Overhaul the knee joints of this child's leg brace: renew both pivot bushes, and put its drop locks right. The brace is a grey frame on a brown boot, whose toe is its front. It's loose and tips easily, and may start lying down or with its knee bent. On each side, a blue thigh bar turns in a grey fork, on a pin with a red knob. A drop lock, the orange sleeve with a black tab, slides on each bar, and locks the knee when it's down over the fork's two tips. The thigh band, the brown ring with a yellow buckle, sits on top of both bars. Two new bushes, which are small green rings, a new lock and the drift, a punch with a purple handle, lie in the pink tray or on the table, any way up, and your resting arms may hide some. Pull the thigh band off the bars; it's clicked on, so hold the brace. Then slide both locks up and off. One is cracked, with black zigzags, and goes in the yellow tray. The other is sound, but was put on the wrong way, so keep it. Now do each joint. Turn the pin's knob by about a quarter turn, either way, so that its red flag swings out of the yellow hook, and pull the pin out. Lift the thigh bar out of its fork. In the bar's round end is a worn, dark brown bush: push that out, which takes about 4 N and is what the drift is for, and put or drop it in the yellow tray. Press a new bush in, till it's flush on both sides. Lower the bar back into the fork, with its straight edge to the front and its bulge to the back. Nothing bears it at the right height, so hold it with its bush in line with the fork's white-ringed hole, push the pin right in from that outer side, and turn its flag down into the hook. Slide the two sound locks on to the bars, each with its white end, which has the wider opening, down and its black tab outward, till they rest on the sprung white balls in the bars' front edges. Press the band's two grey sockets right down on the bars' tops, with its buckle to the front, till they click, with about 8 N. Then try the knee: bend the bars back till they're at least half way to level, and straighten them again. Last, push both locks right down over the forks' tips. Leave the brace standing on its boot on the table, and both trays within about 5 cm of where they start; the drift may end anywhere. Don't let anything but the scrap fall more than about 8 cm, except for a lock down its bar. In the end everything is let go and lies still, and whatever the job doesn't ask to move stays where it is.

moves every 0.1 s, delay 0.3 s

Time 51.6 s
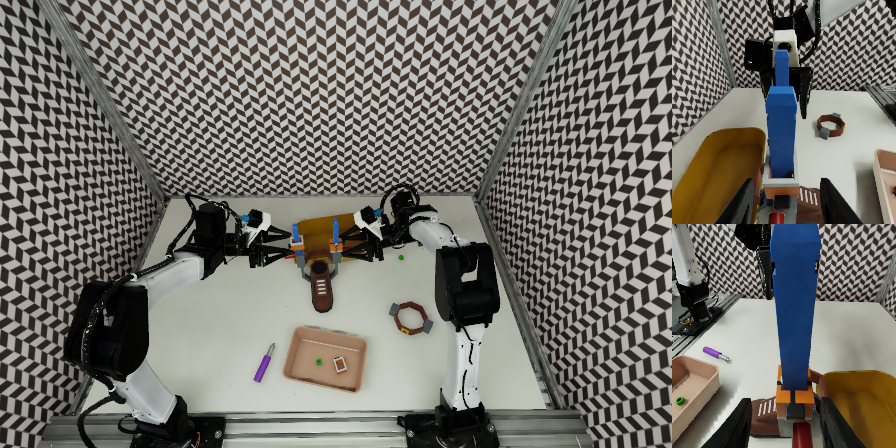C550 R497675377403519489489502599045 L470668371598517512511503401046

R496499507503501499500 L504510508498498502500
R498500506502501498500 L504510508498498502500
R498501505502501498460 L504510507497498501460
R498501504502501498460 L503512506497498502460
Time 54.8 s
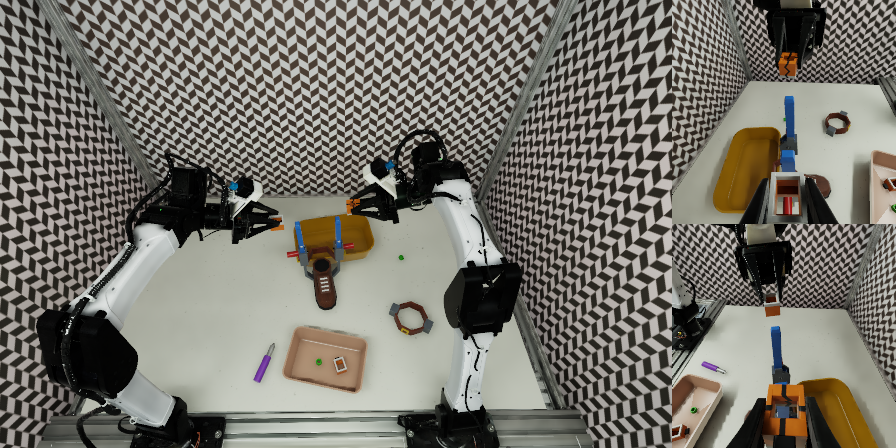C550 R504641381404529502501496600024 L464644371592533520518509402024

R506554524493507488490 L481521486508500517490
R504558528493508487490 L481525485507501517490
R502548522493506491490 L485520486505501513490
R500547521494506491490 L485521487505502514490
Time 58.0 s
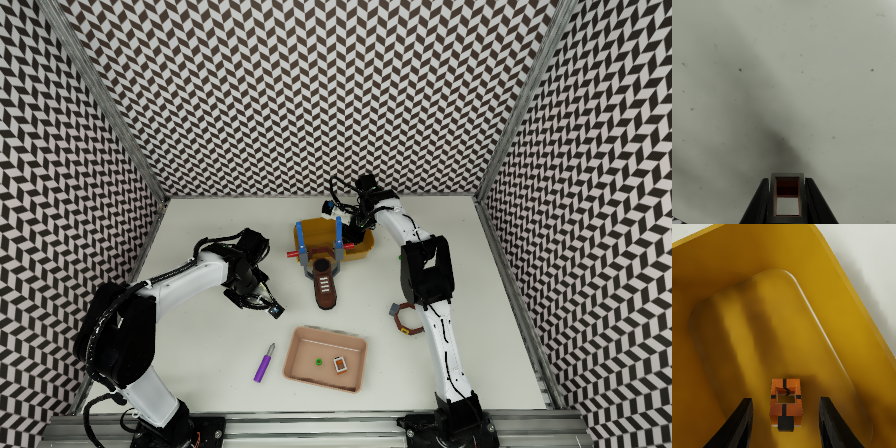C550 R498710412448584519530497595044 L440709356498598517439513422024

R521456494506507504500 L490517491496503506490
R520447495509508505500 L491516491496502504490
R519448494510509505500 L491516491496501503490
R522454486507510505500 L491518490496501503490
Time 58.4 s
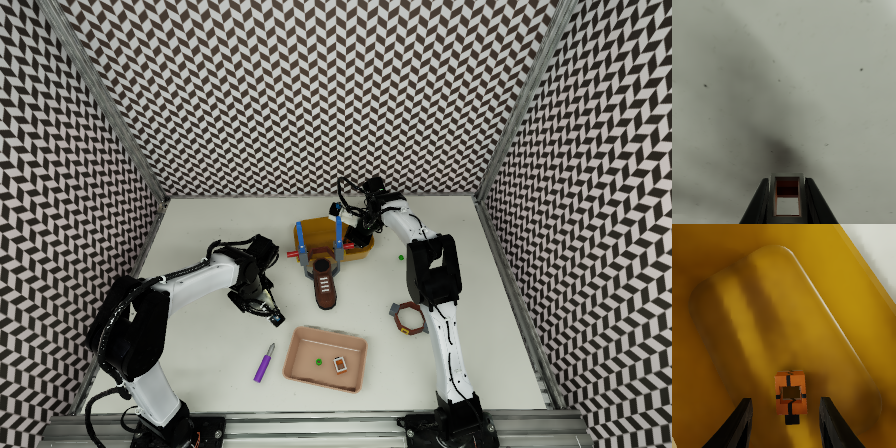C550 R504710409450585519536501593045 L440714355488598516431503428024

R522451484508512505500 L491515488496501503490
R521449483510513506500 L491510489496501503490
R519450480510514505500 L492506490496501503490
R514451478511515506500 L491506489496500503490
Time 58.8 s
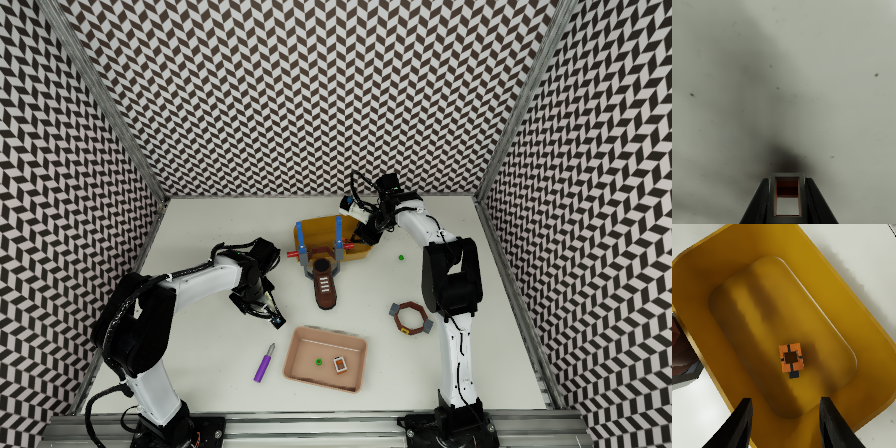C550 R510701406449582526543498590045 L440717355488598516431503428024

R510452476511516506500 L491506488496500503490
R507455475511516506500 L491505488496500503490
R501457474511517506500 L492504489496500503490
R496459472511517506500 L494502492497500502490
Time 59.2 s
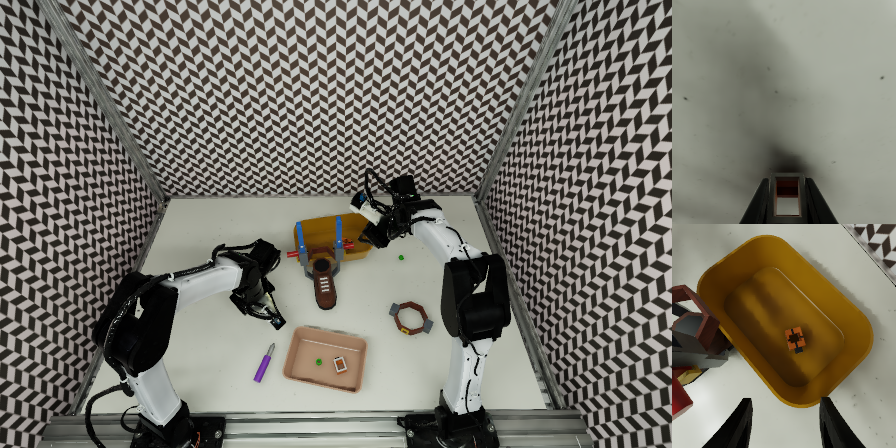C550 R516688397450578538556496583045 L439718355487598517430503428024

R492462471510517506500 L495502492497500502490
R488464471510518506483 L496502492497500501522
R486465473510519506483 L496502493497500501522
R485468473510519506491 L497502493497500501519
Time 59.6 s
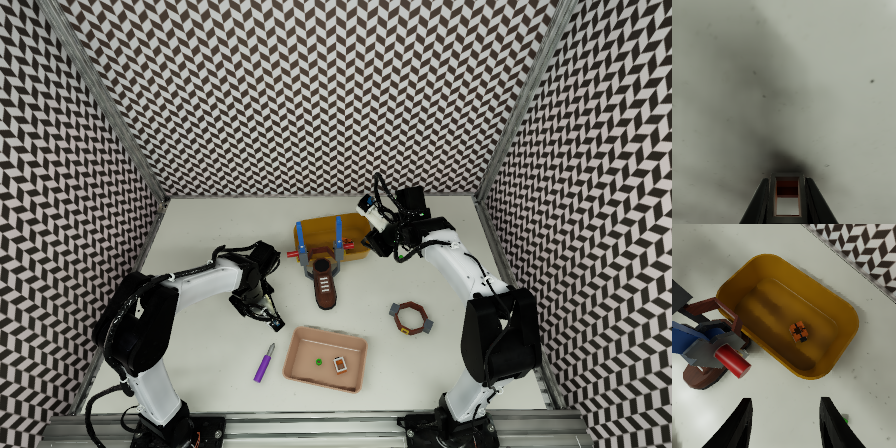C550 R518678387454573550569494573045 L439719354486598516430501428024

R484470475510520507500 L501490501
R483472476510521507500 L503481505
R481473477510522507500 L504474507502500498500
R479473480510523507500 L505468510504500496500
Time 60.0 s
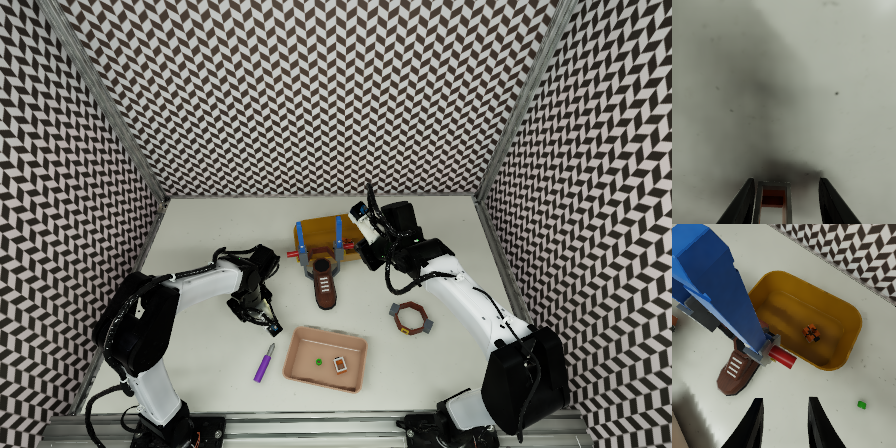C550 R511671375458568560578493562028 L437720351483598511430496429044

R479474482511523508500 L505466510505499495500
R479474485511524508500 L504466509506499495500
R477473488511524509500 L505470509507498493500
R475472492511524509500 L507475509508497490500
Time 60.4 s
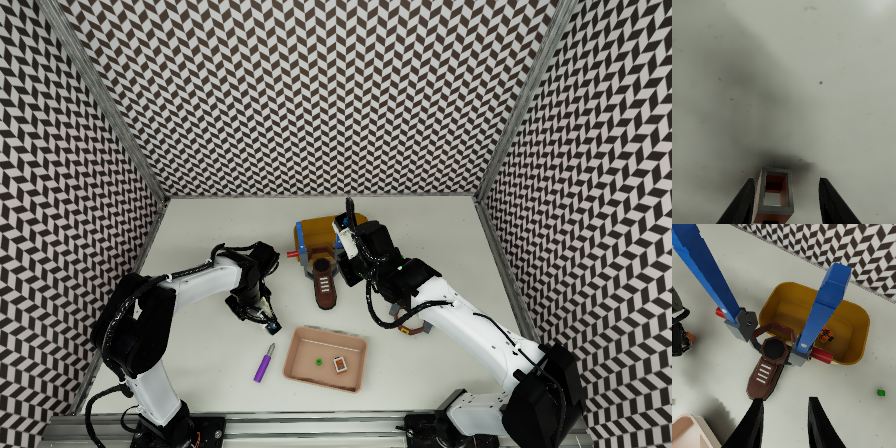C550 R501666365465564568586493551028 L436716351482598510430494429044

R477473496510523509500 L508478510508497489500
R480477497509522507500 L509481510510496486500
R485479499508520506500 L510484510510496484500
R487481499508518505500 L511486511511496483500
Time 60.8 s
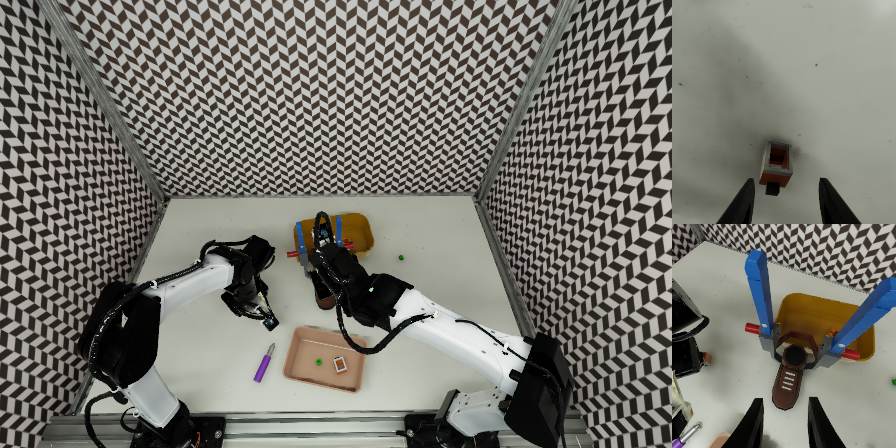C550 R491663358471559575592494539028 L436710351485598512430498428044

R495484500507515504500 L513486514511496485500
R498486501506513503500 L514487515511497486500
R499487501505511502500 L513487515511497486500
R497486501505509502500 L511487515511496486500
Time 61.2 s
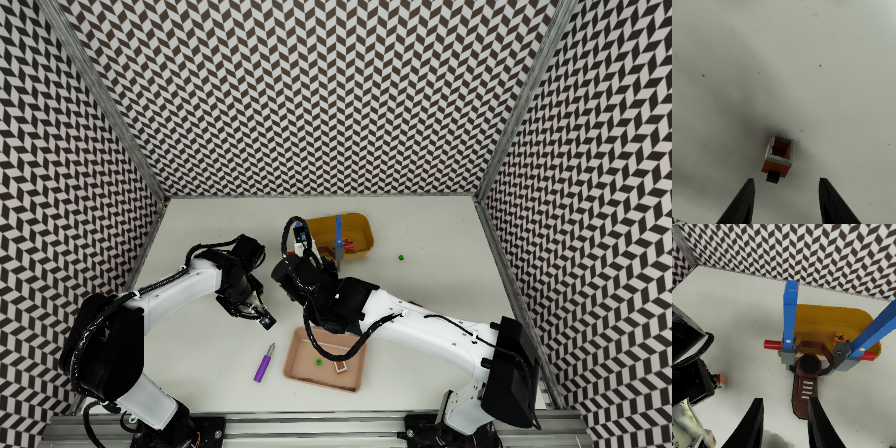C550 R480659356481553582597498524028 L436707350495598517433509426044

R497488500505508502500 L511485515511496486500
R498489500505507501500 L512485516511497487500
R498489500505507501500 L512485516511497487500
R500489500504505501500 L511486516510498489500
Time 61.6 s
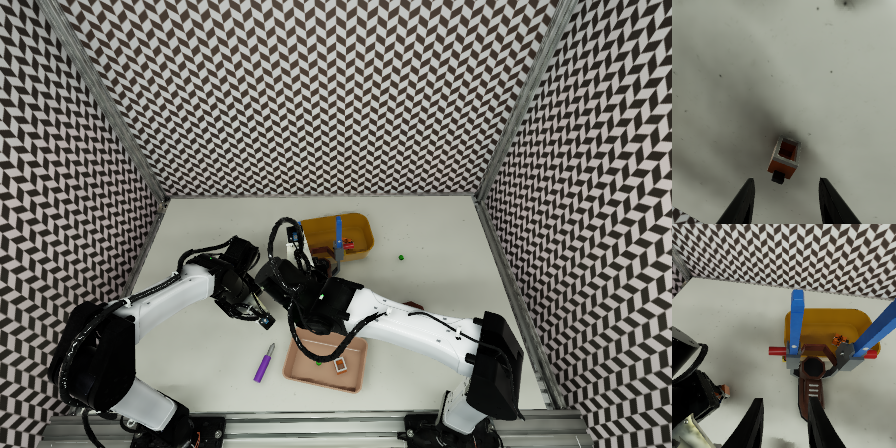C550 R477658356486551585599500517028 L437707350502598521435518426044

R503490500504504500500 L511485517512497485500
R505490500504504500500 L512483518515497481500
R505490500504504500500 L511483517514497483500
R504490500504503500500 L513481518512498486500
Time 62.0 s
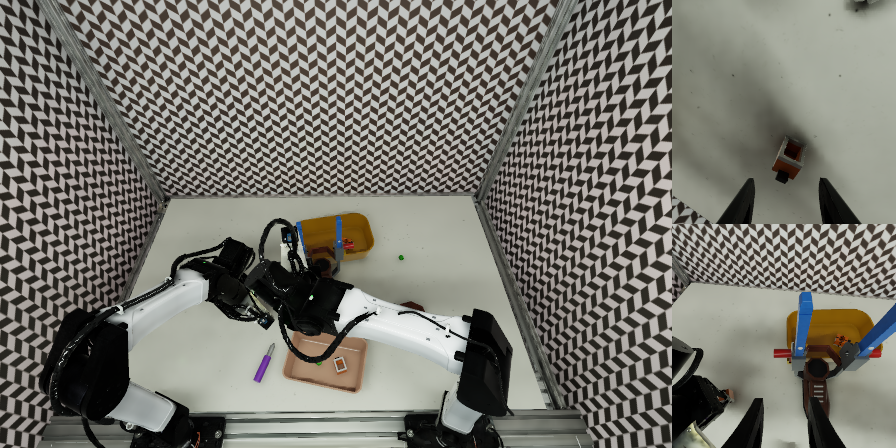C550 R475657355488550585599500514028 L438706351508597525438524426044

R504490500504503500500 L514482520511499489500
R504492500503502500500 L511484517509499492500
R503493500 L509485515508498493500
R502495500 L508486515507498493500
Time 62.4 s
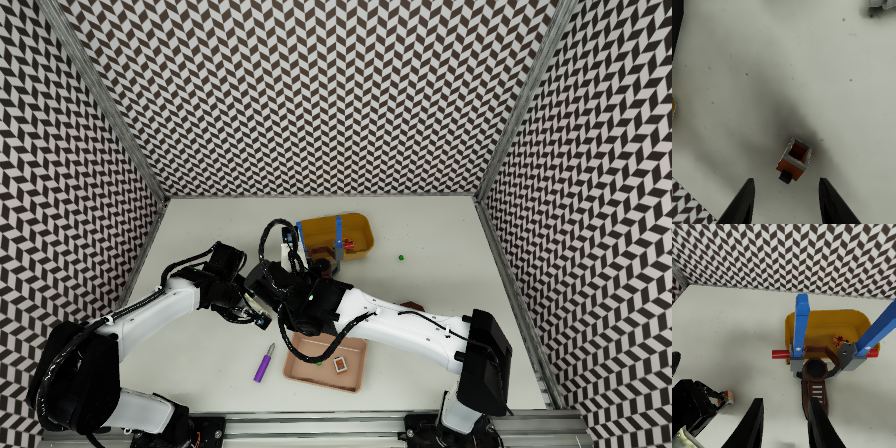C550 R476657355489549586599500512028 L438706351517594530442534426044

R501496500 L507487513507499494500
R501497500 L505490510505499496500
R501498500 L504493506503500498500
R500498499 L502496503
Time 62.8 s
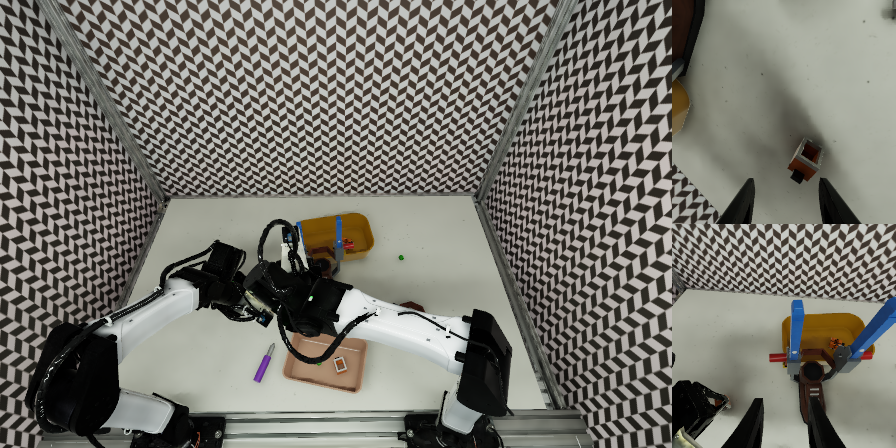C550 R476655356491548587599500511028 L440705353520592534444539427044

R500498499 L501498502
R501498499 L501498502
R501498500 L501498502
R500498500 L501498502
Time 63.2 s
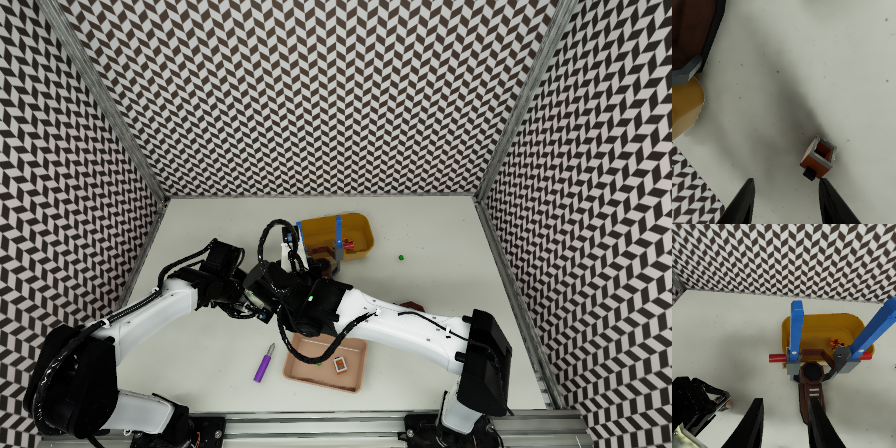C550 R476655356491548588599500511028 L441703354522590537445543428044

R500498500
hold
L499502499
L499502498
L499502498
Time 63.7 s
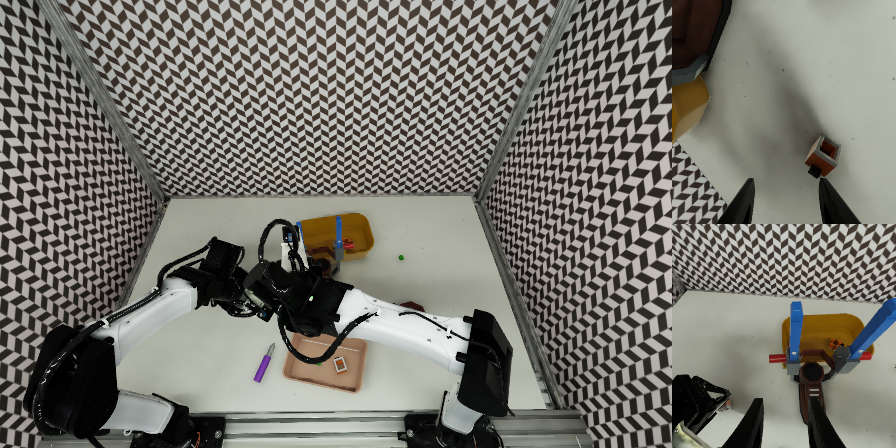C550 R477655356491547588599500511028 L441702355523590538446544428044

L499502498
L499502498
L499502498
L499502499
L500502499
hold
L500500501504500495500
L501498503507499489500
L502496505511500483500
L504490508515501479500
L508486512518502477500
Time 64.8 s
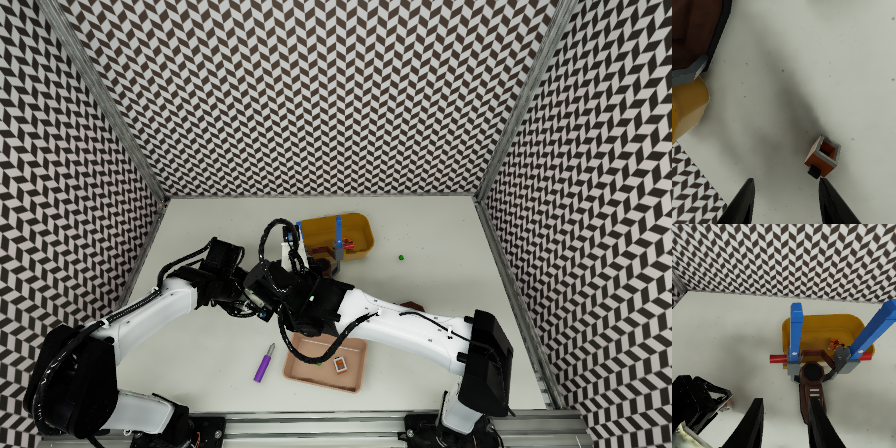C550 R477655356490547588599500511028 L441703355524589538446545428044

L511483514520504476500
L512482515520505477492
L512480515521505477492
L512477515521506479495
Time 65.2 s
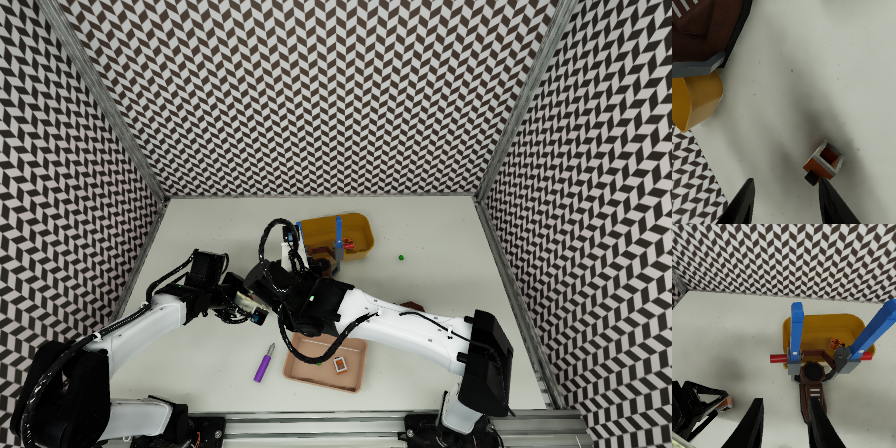C550 R476655356490547587599500511028 L439704355535582545455557431044

L512476514520506480500
L513475514520506481500
L512478513518506482500
L512482511517507483500
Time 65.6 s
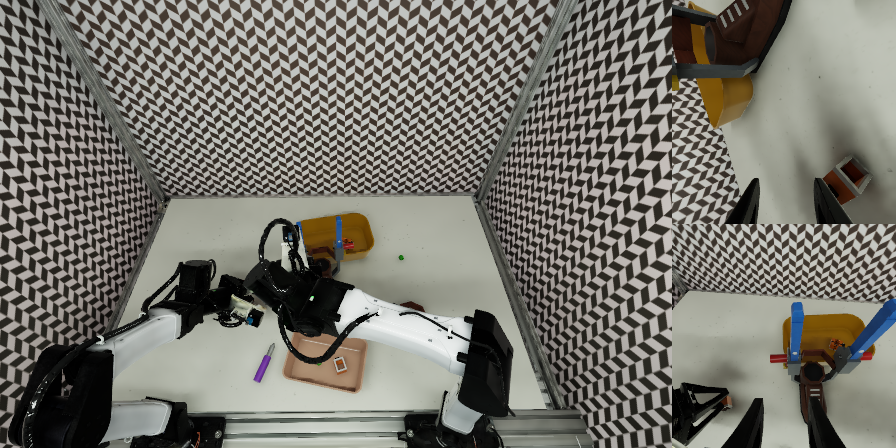C550 R476655356490547587599500511028 L441703358552565556467575443037

L512480512518507484500
L515477512519509484500
L518475512520509484500
L521471514521510485500
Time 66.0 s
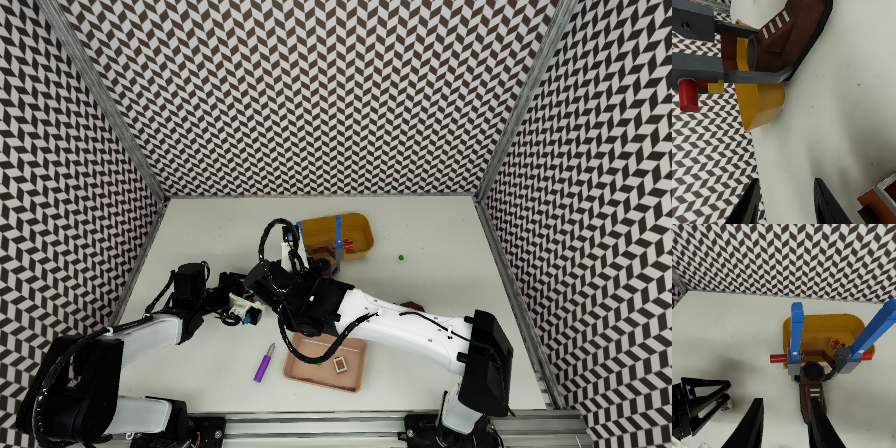C550 R476655356490547587599500511028 L443700361563548561476587456037

L522469514522510485500
L523467514522510486500
L523465514521509488500
L520464513520508490500
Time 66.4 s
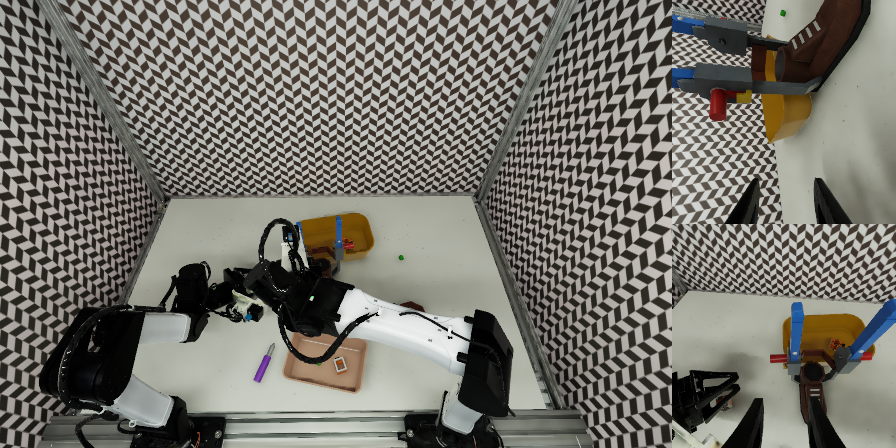C550 R476655356490547587599500511028 L448698366572531562485594470037

L514469508516506492500
L511476506512505494500
L510482504509504495500
L510485504508503496500
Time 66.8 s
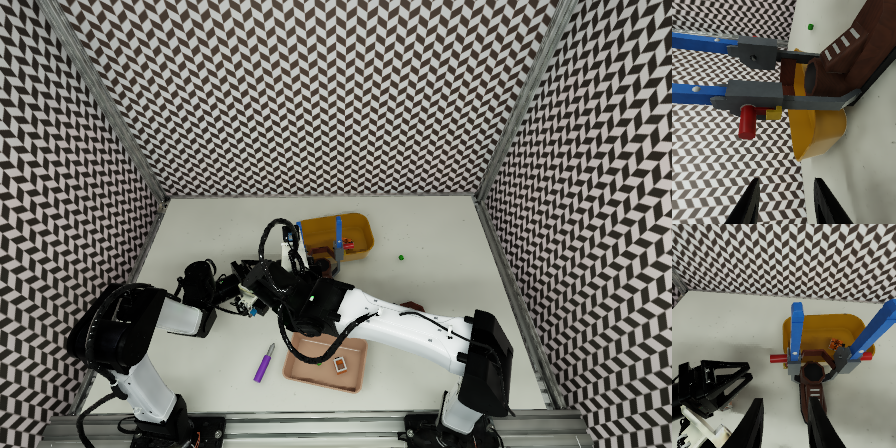C550 R476655356490547587599500511028 L454693371579515559492599485037

L510488504507503496500
L509489504506503497500
L508489504506503497500
L507489503506502497500
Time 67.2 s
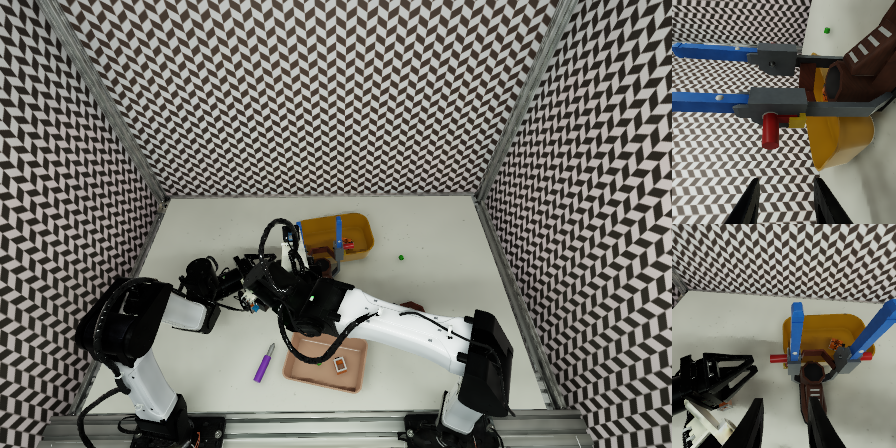C550 R476655356490547587599500511028 L456689373582508557495600493037

L505492502504501497500
L504494500503501497500
L502495500503501498500
L502495500502500498500
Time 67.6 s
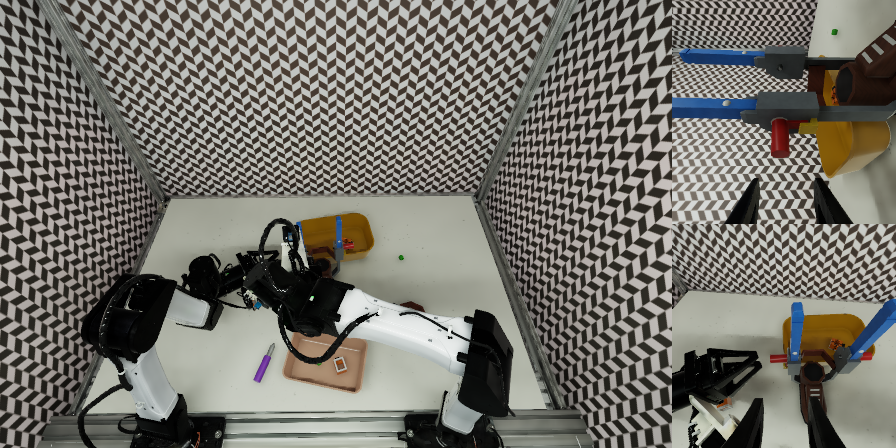C550 R476655356490547587599500511028 L458687374583505556496600497037

L502495500
L501495500
L501496501
L500498501
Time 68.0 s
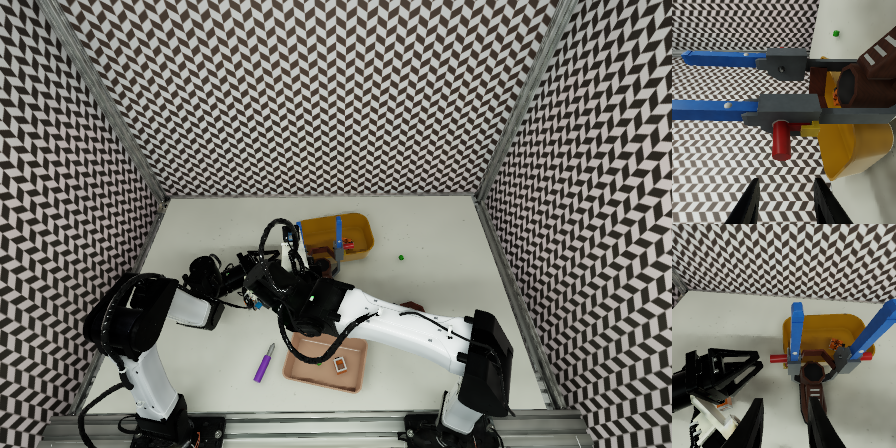C550 R476655356490547587599500511028 L459687374583504555497600498037

hold
hold
hold
hold
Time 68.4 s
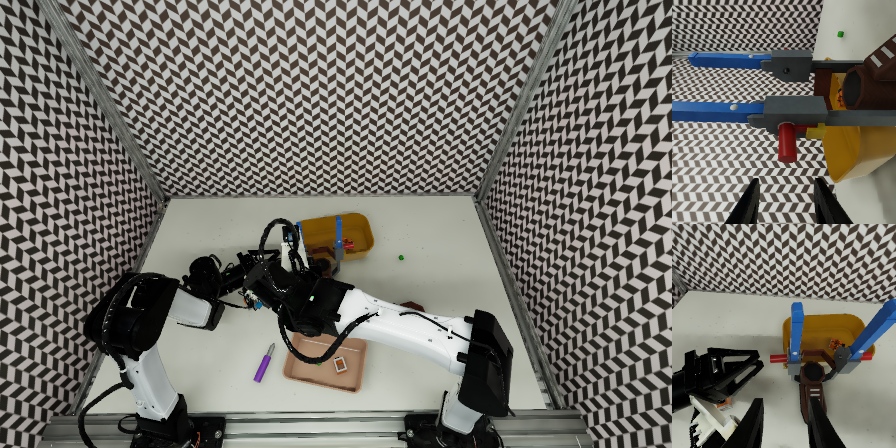C550 R476655356490547587599500511028 L459686374584502555498600499037

hold
L506501501
L512501503501499500500
L517501504501497500500
L517501506501496500500
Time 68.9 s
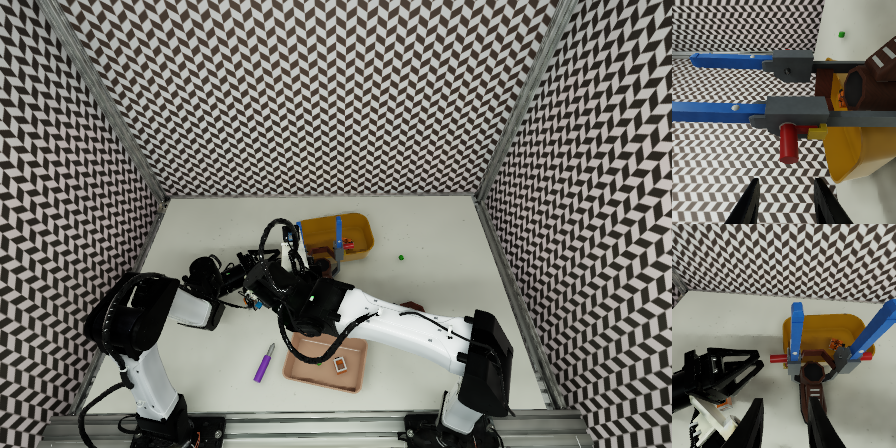C550 R476655356490547587599500511028 L459686374584501555499600499037

L515499507502495501500
L513499509502494501500
L506500508502495501500
L501502506501496501500
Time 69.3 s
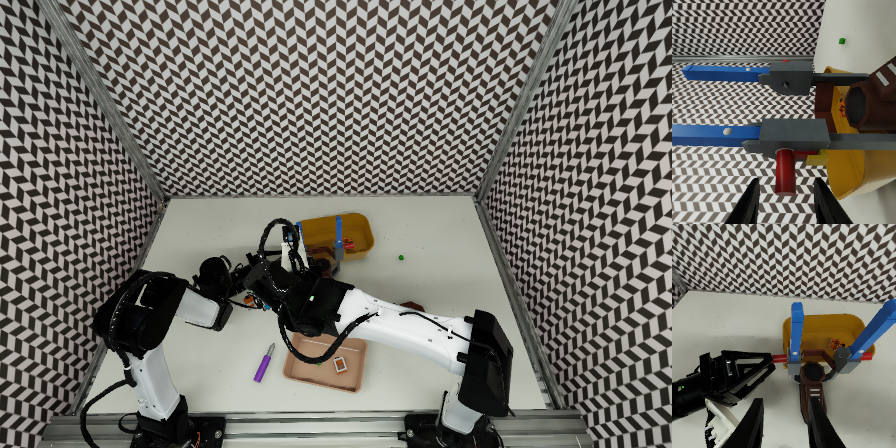C550 R476655356490547587599500511028 L466686374584501554499600500037

L497502505501497501500
L498501504501497501500
L498500503
L498500503
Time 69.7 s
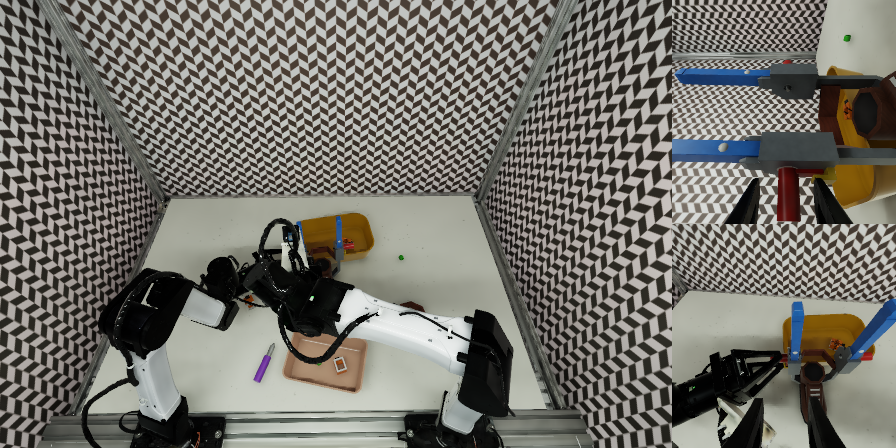C550 R476655356490547587599500511028 L469686375582501557499600500037

L499500502501499501463
L499500501501500501463
L500500500501500501485
L500500500501500500487
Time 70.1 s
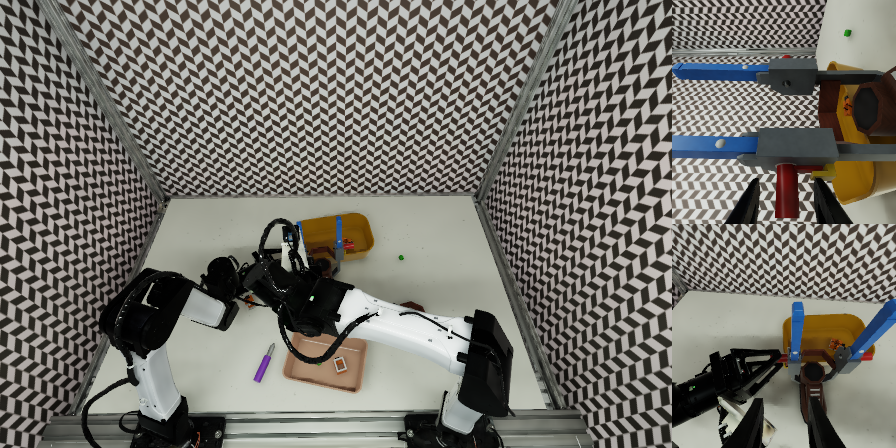C550 R476655356490547587599500511028 L468686376581501558499600500026

L500500500500500500487
L500500500500500500487
hold
hold
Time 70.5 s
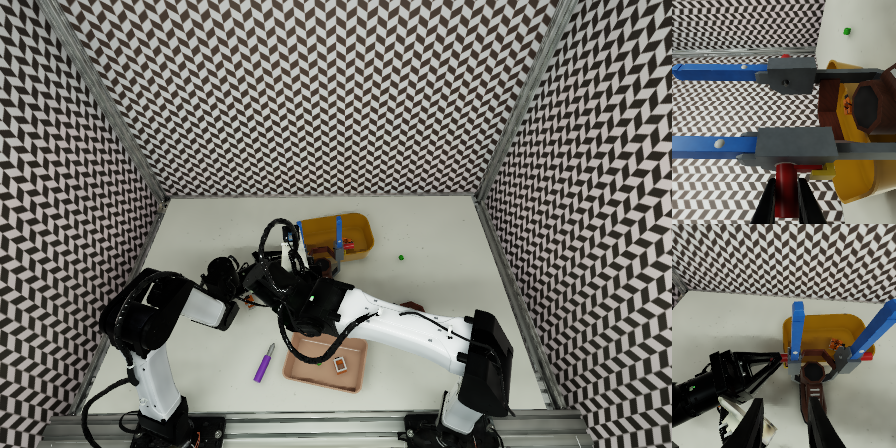C550 R476655356490547587599500511028 L468686376581501559498600501014

L499500501493500499490
L498500502485500498490
L498500502477500496490
L498501499471500496490
L498502499469500495490
L498502498467500495490
L498502499467500494490
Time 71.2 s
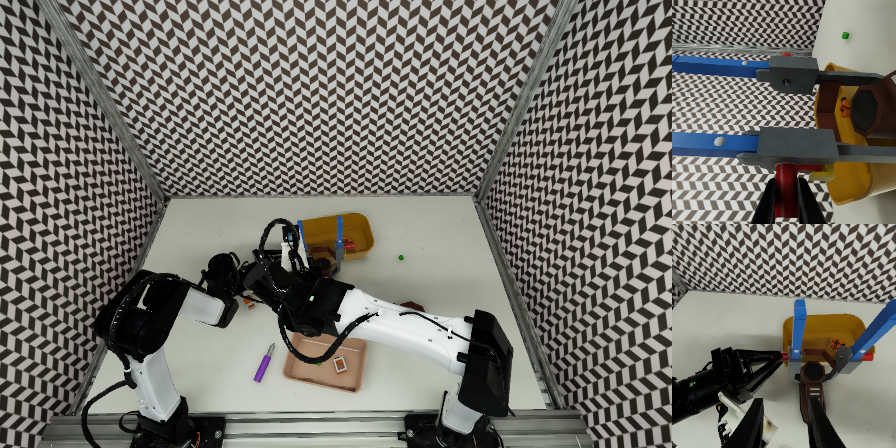C550 R476655356490547587599500511028 L468686377581506558499600491014

L498503498466500494490
L497503497466499494490
L497504496465499495490
L497504495464499495490
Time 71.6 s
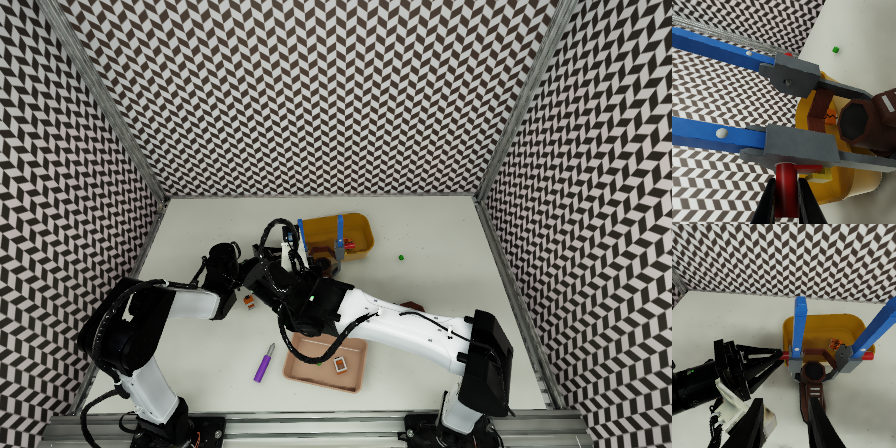C550 R476655356490547587599500511028 L468686377582517555504594466014

L497504494464499495490
L497505493464499495490
L496505492464499495490
L496505492464499495490
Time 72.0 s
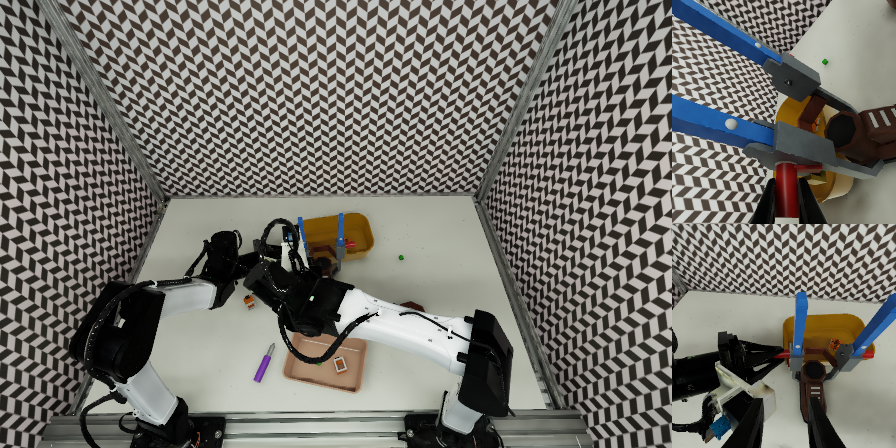C550 R476655356490547587599500511028 L469685377583526550508583444014

L496505492464499495490
L496505492464499495490
L497505493465500494490
L498504493465500494490
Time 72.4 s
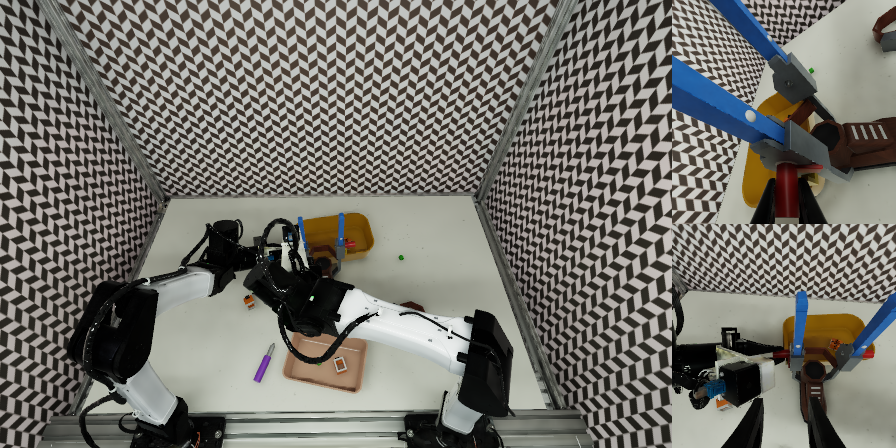C550 R476655356490547587599500511028 L469685377584536540512559420014

L498504493465500494490
R501507510 L498505492466500494490
R502513521 L497505491466500494490
R501522532500499500500 L497505491468500495490
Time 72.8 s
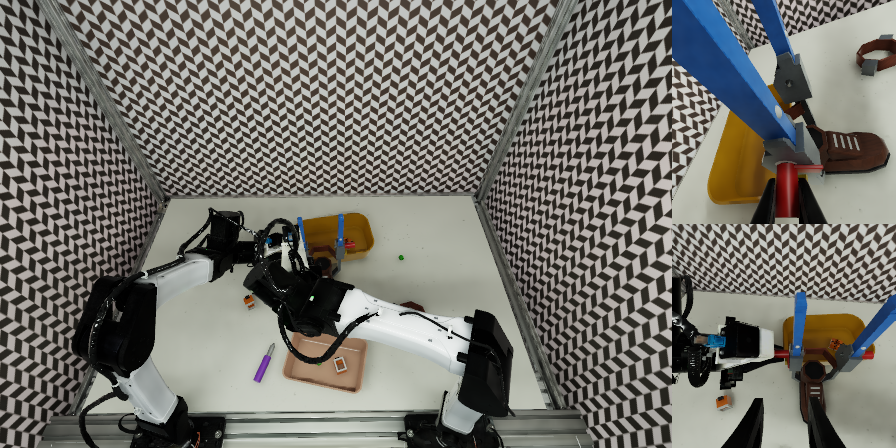C550 R476655356490547587599500511028 L469685377586542528514533407014

R501531538500498499500 L497504491471500496490
R497531530499496498500 L497504491477500497490
R493529526499495499500 L497504491483500497490
R491524523500495500500 L498504492488500498490
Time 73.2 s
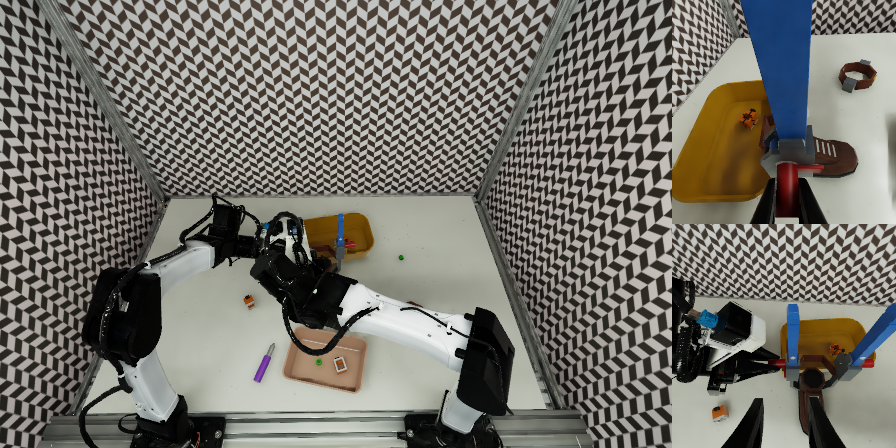C550 R478655360490546588599502510028 L469684377588544518515510402014

R492523522500496500500 L498503494492500498490
R494521516500497499500 L498503496494500498490
R494520513499497499500 L498503496494500498490
R495518512 L499502496495500499490
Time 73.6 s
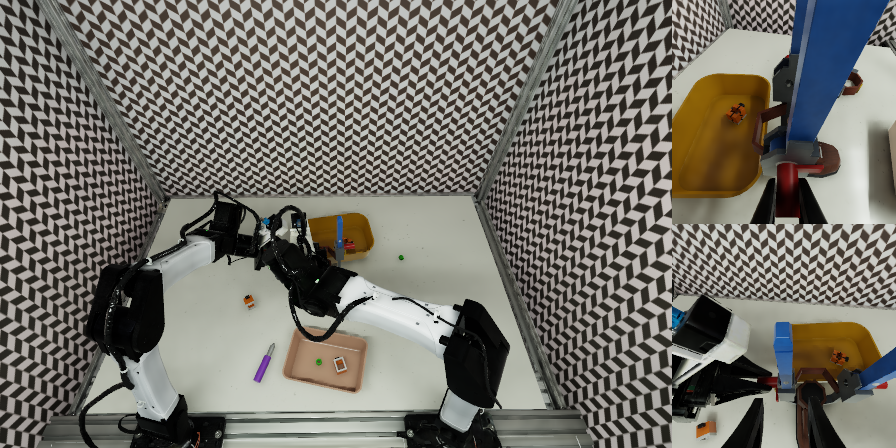C550 R478661370489546588599501512028 L468685376589544512516495401014

R496518513 L500502497497500499490
R497518512 L500502497
R496517511 L500502497
R496515510 L500502497
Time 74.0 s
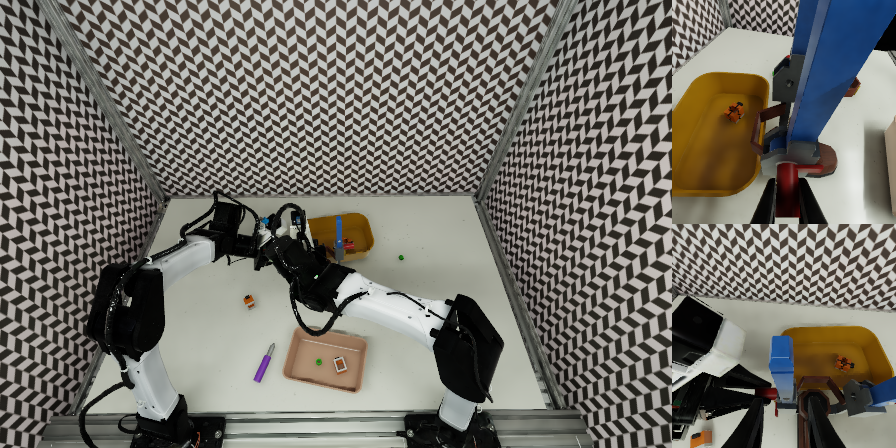C550 R477664374488546588599501513028 L468685376589544511516492402014

R496514511 L500502497
R496513511 L500502497
R496511509 L500502497
R496508507 L500502497
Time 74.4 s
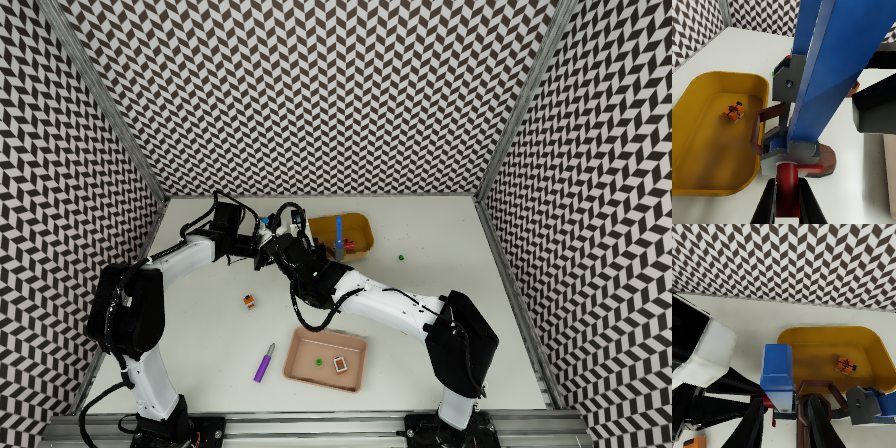C550 R477667376488547588599500514028 L468685376589544511516491402014

R496505505 L500502497
R496505505 L500502497
R497505505 L500501497
R497505505 L500501497
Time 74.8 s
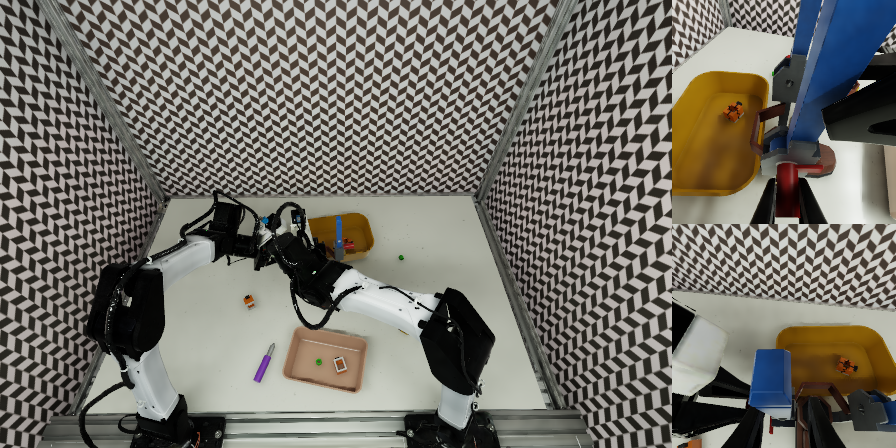C550 R477668378488547587599500514028 L468685376589543511516490402014

R497505504 L500501498
R498502502 L500501498
L500501498
L500501498
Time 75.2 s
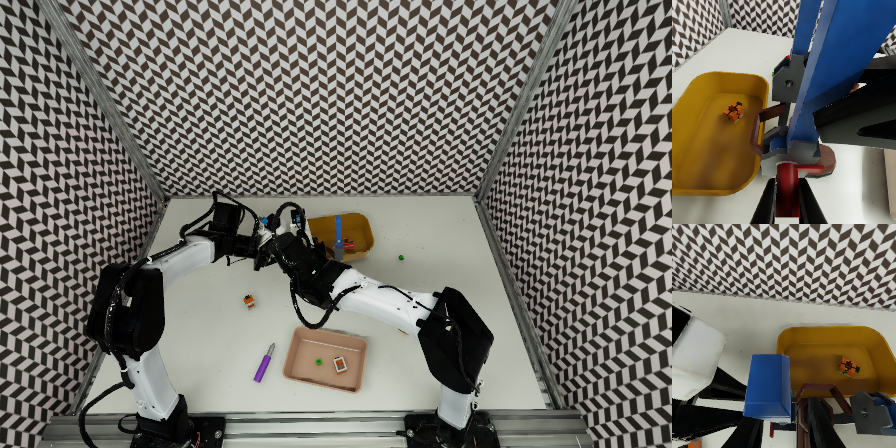C550 R476669379488547587599500514028 L468685376590543511516490402014

hold
hold
R499499501500501500500 L499500501500502500490
R498500502500502500500 L499500502
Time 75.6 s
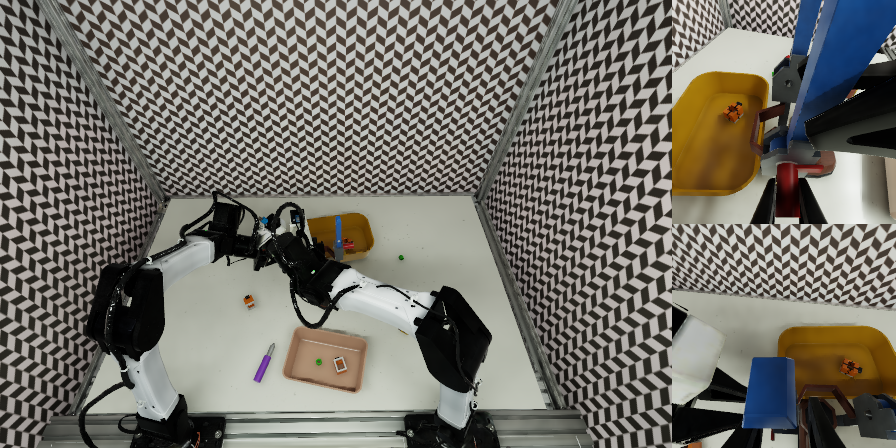C550 R476670379487547587599501514028 L468685376590543511516490402014

R498501502
R500504500 L501500503
R502504498499502498472 L501500503
R503503498500502499472 L501500504
R503503498500502499489 L501500503
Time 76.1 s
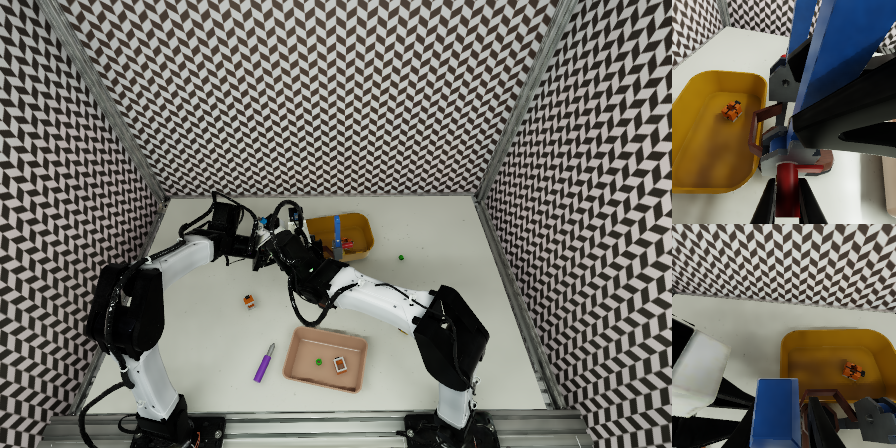C550 R475669380487547587599501514028 L467685375590543510515490402014

R502503498499502499490 L501500504
R502503498499502499490 L501500503
R502503499 L500500503
R502503499 L497500502499500500490
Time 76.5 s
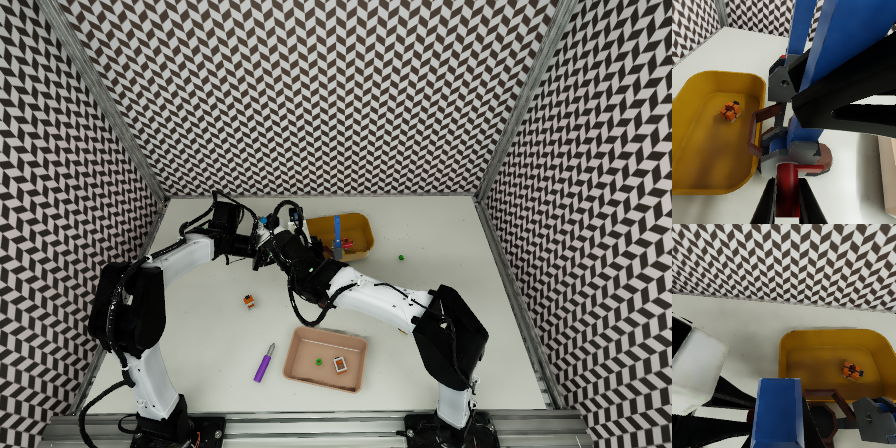C550 R475669380488547588599501514012 L467685375590543508514489402014

R501503499 L494500501497500500490
R505503500 L490500500496500500490
R508503502 L486500499495500500490
R511503502 L482500499494500499490
